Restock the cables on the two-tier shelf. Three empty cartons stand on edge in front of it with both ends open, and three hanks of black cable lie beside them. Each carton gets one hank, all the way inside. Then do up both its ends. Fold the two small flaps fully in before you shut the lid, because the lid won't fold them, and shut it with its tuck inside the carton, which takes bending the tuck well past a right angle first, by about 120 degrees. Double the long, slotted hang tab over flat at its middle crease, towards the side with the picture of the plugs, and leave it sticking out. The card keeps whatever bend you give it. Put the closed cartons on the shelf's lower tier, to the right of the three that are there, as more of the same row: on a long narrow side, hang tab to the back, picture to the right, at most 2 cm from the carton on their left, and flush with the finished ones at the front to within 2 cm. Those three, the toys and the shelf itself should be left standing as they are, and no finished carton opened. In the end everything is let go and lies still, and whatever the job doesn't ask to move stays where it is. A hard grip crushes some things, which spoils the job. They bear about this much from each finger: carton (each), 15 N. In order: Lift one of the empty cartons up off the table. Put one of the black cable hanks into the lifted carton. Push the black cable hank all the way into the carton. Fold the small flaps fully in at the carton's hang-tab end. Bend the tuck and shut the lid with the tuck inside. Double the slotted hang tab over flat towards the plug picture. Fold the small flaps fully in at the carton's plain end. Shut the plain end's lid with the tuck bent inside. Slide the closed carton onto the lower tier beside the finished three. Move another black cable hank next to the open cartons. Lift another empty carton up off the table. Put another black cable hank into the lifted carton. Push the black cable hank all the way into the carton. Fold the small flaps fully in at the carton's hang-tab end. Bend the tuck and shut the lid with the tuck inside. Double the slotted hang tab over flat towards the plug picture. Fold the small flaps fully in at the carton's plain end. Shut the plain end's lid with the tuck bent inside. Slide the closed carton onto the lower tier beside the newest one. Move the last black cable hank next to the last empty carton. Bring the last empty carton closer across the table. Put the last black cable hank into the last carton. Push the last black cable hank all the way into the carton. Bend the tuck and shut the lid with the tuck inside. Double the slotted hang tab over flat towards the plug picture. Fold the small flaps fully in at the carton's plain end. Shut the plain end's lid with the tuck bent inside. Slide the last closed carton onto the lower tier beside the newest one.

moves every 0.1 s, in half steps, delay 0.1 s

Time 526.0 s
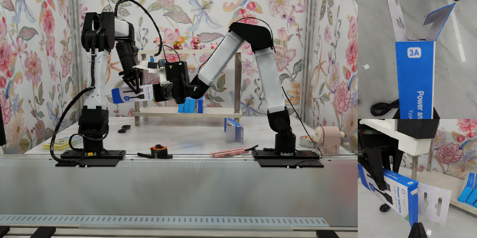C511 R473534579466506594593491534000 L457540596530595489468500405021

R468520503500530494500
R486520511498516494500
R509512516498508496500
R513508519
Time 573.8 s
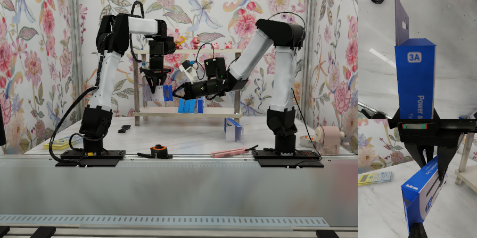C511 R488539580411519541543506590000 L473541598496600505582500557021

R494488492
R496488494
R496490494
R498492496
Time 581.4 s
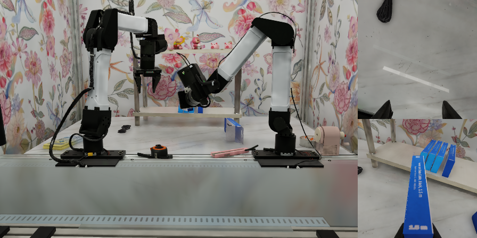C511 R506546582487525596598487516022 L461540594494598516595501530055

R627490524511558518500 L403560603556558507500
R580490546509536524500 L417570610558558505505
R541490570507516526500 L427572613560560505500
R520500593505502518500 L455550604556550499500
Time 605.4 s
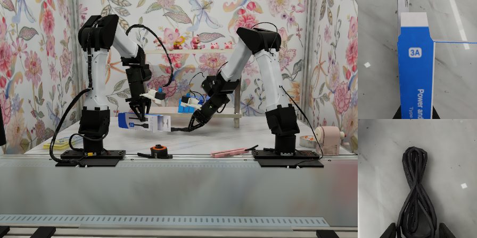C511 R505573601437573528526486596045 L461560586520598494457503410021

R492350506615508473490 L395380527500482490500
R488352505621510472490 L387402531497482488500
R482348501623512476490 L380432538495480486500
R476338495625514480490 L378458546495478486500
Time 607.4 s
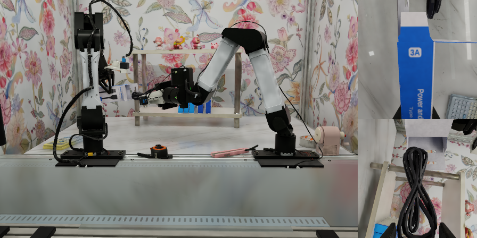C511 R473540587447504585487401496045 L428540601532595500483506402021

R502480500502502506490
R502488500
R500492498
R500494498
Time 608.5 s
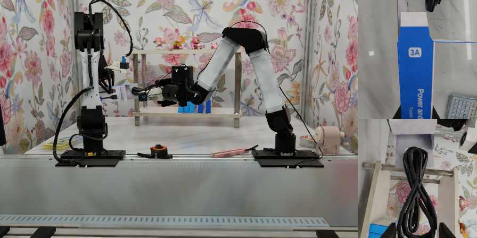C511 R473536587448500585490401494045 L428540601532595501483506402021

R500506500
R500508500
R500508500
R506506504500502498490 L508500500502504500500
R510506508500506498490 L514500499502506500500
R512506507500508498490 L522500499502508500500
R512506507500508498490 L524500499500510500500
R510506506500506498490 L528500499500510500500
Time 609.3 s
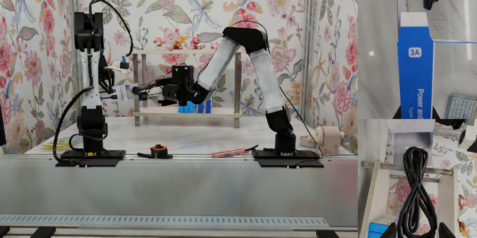C511 R473536587449500586490401494045 L429540601532595500482506402021

R508506506 L526500499502510500500
R506508504 L518500499500506500500
R506508504 L512500499
R506508504 L508500500
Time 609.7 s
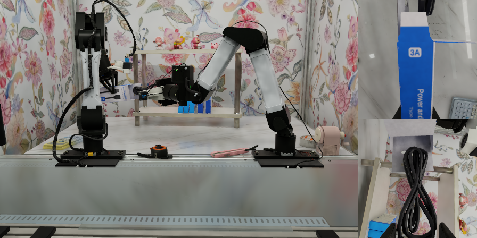C511 R474536588450500587490401494045 L432540601532595499479506402021

R504506504 L508500500
R502506502 L508500500
R502506500 L506500500
R502506500
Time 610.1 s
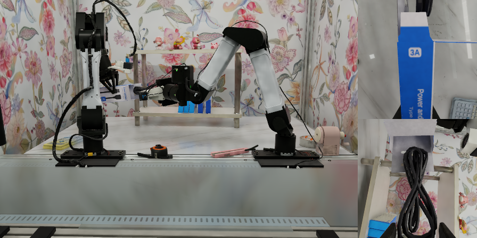C511 R474536588451500587490401494045 L433540601532595499478506403021

R502506500
R500506500
hold
hold
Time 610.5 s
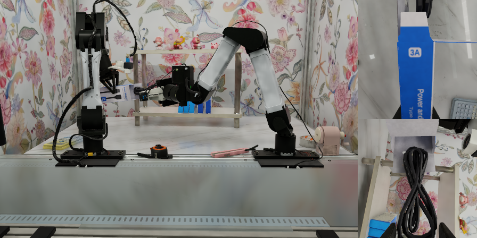C511 R474537588451500587489401494045 L433540601532595499478506403021

hold
R500506500498500498490 L500500500504508500500
R500512500498500496490 L500500500506514500500
R500512500 L500500500506514500500
R500512500 L500500500504512500500
R500512500 L506500500502508500500
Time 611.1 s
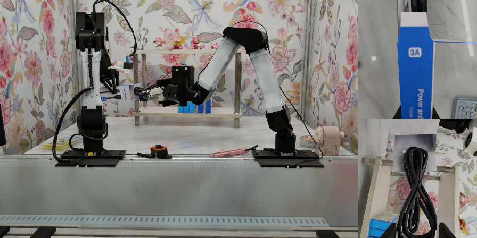C511 R474537588451500587489401494045 L433540601532595499474508404021

R500510500 L514500499502506500500
R498510500 L522500499500508500500
R498510500 L526500497500508500500
R498512500498500494490 L532500497500508500500
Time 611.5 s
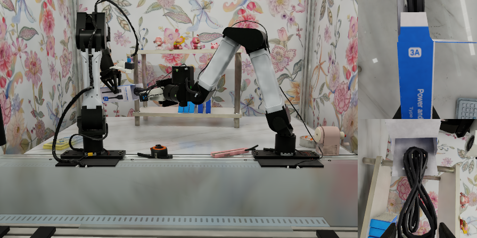C511 R474537588451501587489401494045 L435540601532595498469508405021

R498514502498500494490 L536500494498506500500
R498514500498500494490 L544500494498504500500
R498512500 L548500492496502502500
R498512500498500494490 L550500490494500502500
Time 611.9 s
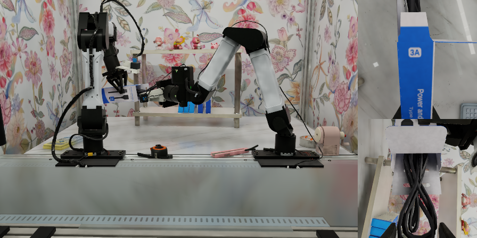C511 R475538588451502587487401495045 L443540600532595495463507407021

R498512500498500494490 L549500488492496502500
R496514498498498494490 L545500486492494502500
R496512498498498494490 L541500486492492502500
R494510498 L533500486494494502500
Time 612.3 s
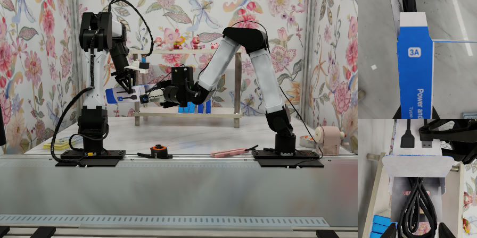C511 R476539588453503588485401496045 L451540598531595492462504407021

R492508496498496496490 L527500487494496500500
R490506496498494498490 L514500491
R490504496498494498490 L506500494
R490504496 L502498494
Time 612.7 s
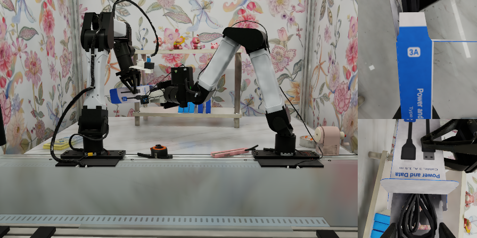C511 R476540588454504589484401497045 L454540597530595491463503407021

R490504496498494498490 L502500494
R490504496 L502500496
R492502496 L502500496
R494502496 L502500496
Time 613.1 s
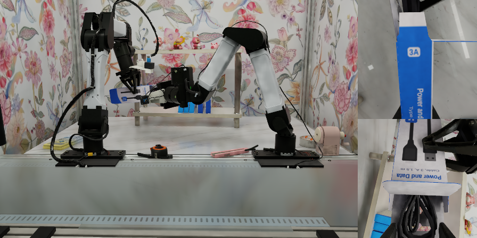C511 R476540588453505588484401497045 L454540597530595491464502407021

R494500498
R494500498
R494500498
R496500498
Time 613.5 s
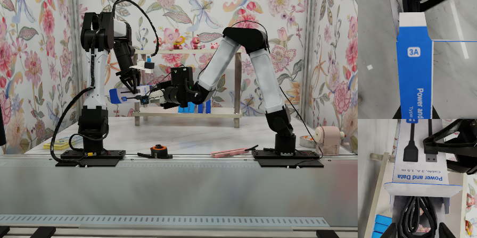C511 R475540588453505588484401497045 L454540597530595490464502407021

R496500498
R496498498
R498500498
hold
hold
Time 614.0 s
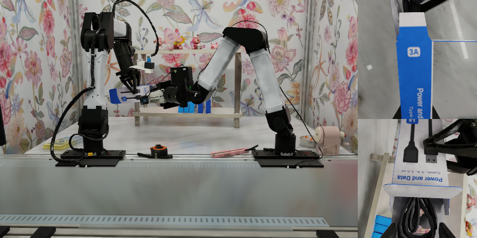C511 R475540588453505588484401497045 L454540597530595490464502407021

hold
R498498498502498500514 L500500500
R498498498502498500506 L498500500
R500496500502500502519
R510494506502508504512 L492500502
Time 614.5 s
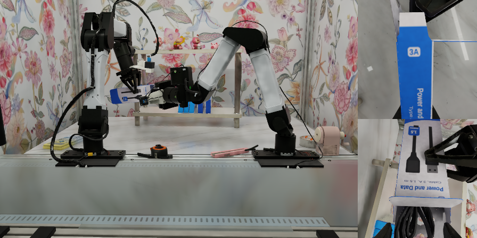C511 R473541587448507585483402497057 L455540597532594490464502407021

R514496507502510504509 L480502505504502504500
R514498507502510502500 L468502509506504504500
R512498505502510502500 L453502514508504504500
R512498505500508502500 L439502517508502504500
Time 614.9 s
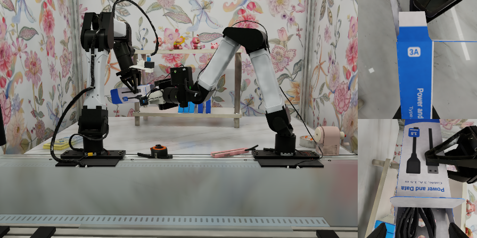C511 R473541587449506586482402497066 L454540597533594490462504408021

R510500506500508502481 L441502517508500504500
R510500506500508502481 L453502512506500504500
R510500506500508502461 L468502507504500504500
R508500504500506502471 L478502503
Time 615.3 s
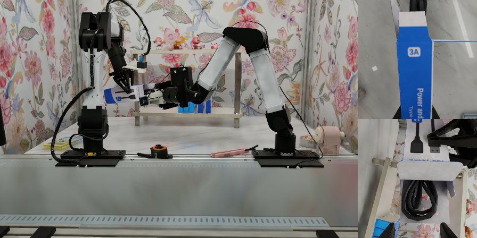C511 R474541588450506586482402497034 L448540599533594493463507407021

R506502504500504500476 L498502500
R504506502500502498491 L512502495498500506500
R502506500498500498495 L530502491496500506500
R500508500 L543500486494500506500
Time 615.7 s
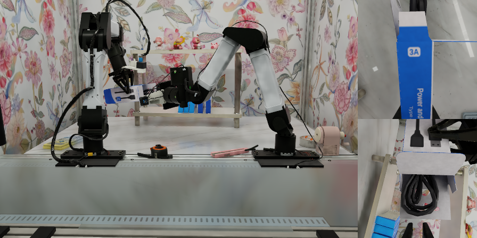C511 R475541588452506587482402497010 L449540598533594493461506408021

R500508500 L547500484494498506500
R500510500 L543500484494496508500
R500510500 L531500487494494508500
R500508500 L524500489496494506500
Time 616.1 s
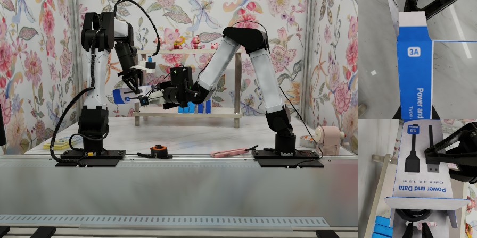C511 R475541588452506587482402497009 L459540595532594489458503409021

R500508500 L512500493496494506500
R500508500 L504500494498498506500
R498502500500498500515 L486500501500498506500
R498496498500498504515 L468500507502498504500
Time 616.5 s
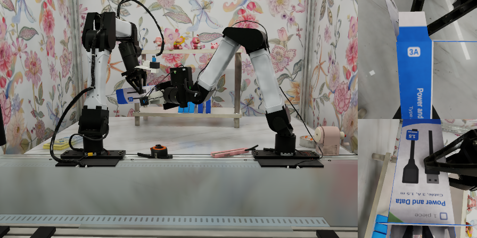C511 R475541588453506588482402498015 L461540595531594489458503409021

R498492498502498506527 L453498512502496502500
R498488500502498506519 L441498515504494502500
R498490500502498506540 L451500512502494504500
R498494500502498504540 L470500505
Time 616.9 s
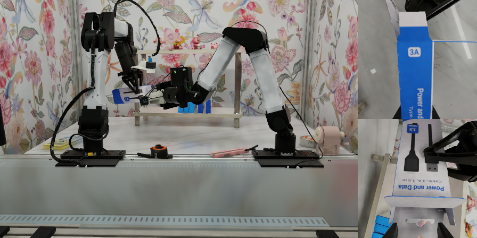C511 R475541588452506588483402497049 L456540597532594491461504408021

R500496500500500504532 L500500494498498504500
R500498500500500502512 L515500487496498506500
L519500487496500506500
L517500487496500506500
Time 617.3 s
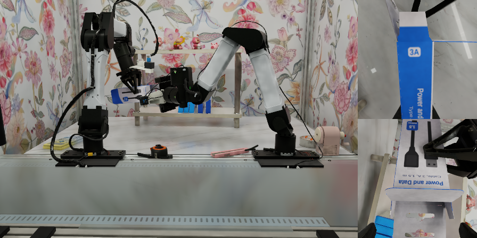C511 R475541588452505588483401497088 L457540596532594490459504409021

L502500494496496506500
L494500496498494504500
L490500498498494504500
L490500498498494504500
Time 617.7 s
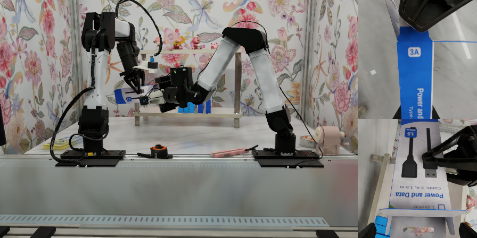C511 R475541588452505588483401497088 L459540596532594489459504409021

L490500498498494504500
L490500498498494504500
L490500498498496504500
L492500498
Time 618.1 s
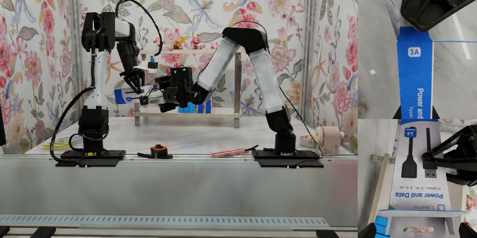C511 R475541588452505588484401497088 L459540596532594489460503409021

L492500498
L494500498
L494500500
L496498500
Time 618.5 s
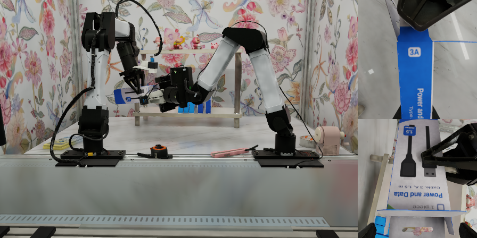C511 R475540588452505588484401497088 L459540595531594489460502408021

hold
hold
hold
hold
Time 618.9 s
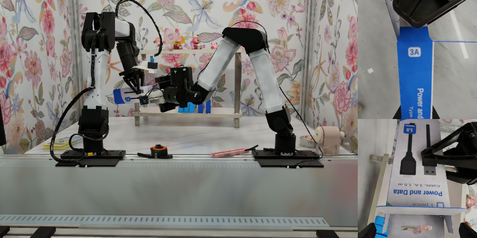C511 R475540588452505588484401497088 L458540595530595488460501408021

hold
L500498504498488502500
L498498504494478502500
R500500500500500500460 L498498504494478502500
R500500500500500500460 L498498504496484502500
R500500500500500500470 L498498504498490500500
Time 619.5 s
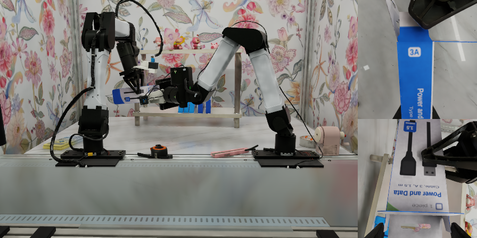C511 R475540588452505588484401497059 L458541595530595488467499406021

R500500500500500500491 L500498504
R500500500500500498495 L510498500498494500500
R500500500502500496500 L518498495498492500500
L524498493498494500500
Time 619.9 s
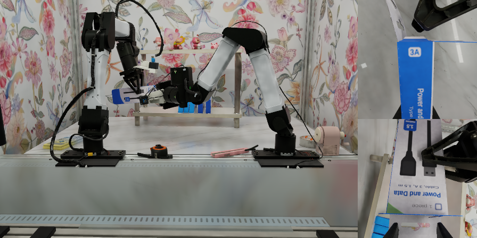C511 R475540588452505588484401497040 L458541595530595488471497404021

L524498493498496500500
R500500500498500502500 L520500495
R500500500494500508500 L520500495
R498500498489500521500 L520500497
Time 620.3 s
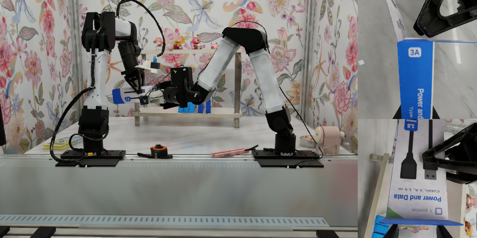C511 R475540588452505588484401497040 L459540594528595489474496403021

R498500498483500533500 L518500497500504496500
R500502500483500527500 L500500504502508496500
R502506502487502519500 L483500513506510494500
R513504485483506523491 L483500513506508494500
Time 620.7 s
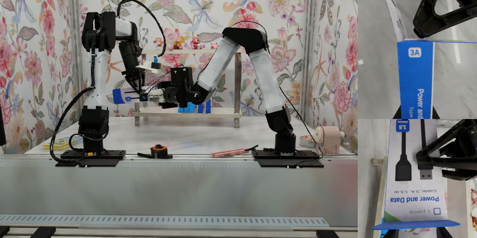C511 R475540588453505588496400503040 L459540594528595488473496404021

R525504469475512529491 L490500510504508494500
R522500451466510552477 L502500506502508494500
R515482445459510574481 L508500504502506496500
R504476450450508596478 L510500502502506496500
